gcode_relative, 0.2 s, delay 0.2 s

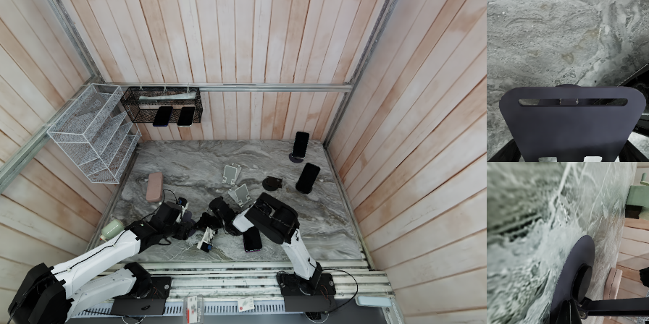R 229 143 11, 3 87 -50, 0 50 87, 0. L 218 185 64, 49 -17 -85, -33 -94 -1, 77. Camera -128 -63 888, 64 -1 -77, -2 -100 0

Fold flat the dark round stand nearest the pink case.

T1 G91 G1 X0.3 Y0.1 Z0.2
T2 G91 G1 X0.0 Y0.0 Z0.0 A0.0 B0.2 C0.0 S34.7
